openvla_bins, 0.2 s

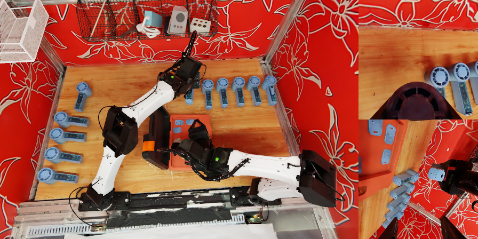R 78 30 805, -2 -63 77, -37 -72 -59, 54. L 53 -183 923, 22 -30 93, 97 -1 -24, 58. Camera 888, 0 -47 -88

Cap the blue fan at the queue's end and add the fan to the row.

128 128 129 129 128 128 144 127 131 136 129 128 129 47
